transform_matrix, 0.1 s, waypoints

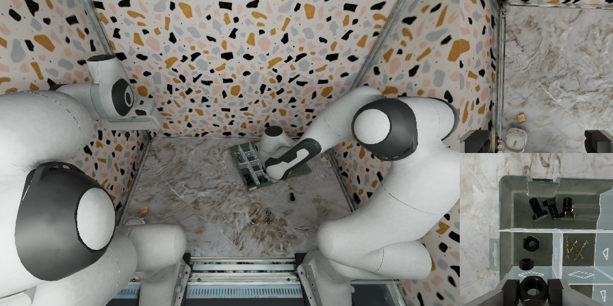R 426 -125 101, 4 -5 -100, 94 35 2, 23. L 390 406 383, -1 0 -100, 3 -100 0, 78. Camera -131 68 894, 65 -1 -76, 0 -100 1
right matrix: -0.350 0.936 0.036 0.426 0.935 0.352 -0.051 -0.125 -0.060 0.016 -0.998 0.101; gripper: 0.023
left matrix: 0.999 0.032 -0.005 0.390 0.032 -0.999 -0.005 0.406 -0.005 0.004 -1.000 0.383; gripper: 0.078

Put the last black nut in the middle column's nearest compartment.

right matrix: -0.336 0.942 0.000 0.423 0.942 0.336 -0.002 -0.123 -0.002 0.000 -1.000 0.080; gripper: 0.013
left matrix: 1.000 0.029 -0.004 0.389 0.029 -1.000 0.001 0.406 -0.004 -0.002 -1.000 0.383
